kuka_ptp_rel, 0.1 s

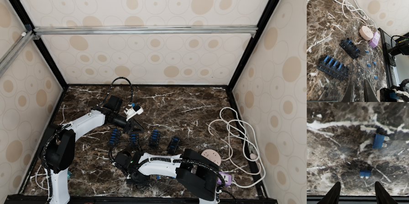R joints 66 105 65 -47 -1 74, 131 -5 30, 0 5 -100, -14 -99 -5, 55. L joints -25 119 86 -33 61 24, 343 -20 141, -19 -88 -44, -82 -10 56, 15. Camera -100 -74 929, 62 -1 -79, -2 -100 -1

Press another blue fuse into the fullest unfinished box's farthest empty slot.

R: PTP_REL {A1 0.04, A2 0.35, A3 -0.17, A4 -0.02, A5 -0.01, A6 0.05}
R: GRIP(44.2)
L: GRIP(16.0)
